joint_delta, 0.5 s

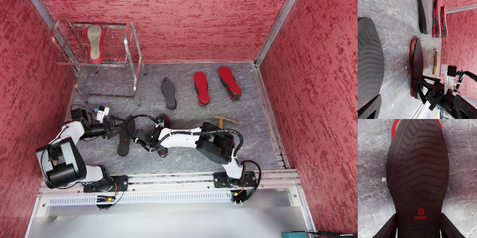R joints 69 117 80 -45 24 69, 207 45 33, 44 -3 -90, -2 -100 2, 57. L joints 19 80 38 -42 65 3, 252 234 114, 34 -84 -43, 2 -45 89, 94. Camera -148 -24 955, 46 -2 -89, -4 -100 1

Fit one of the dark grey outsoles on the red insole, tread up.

R500501499508502508474 L500500500500500500501
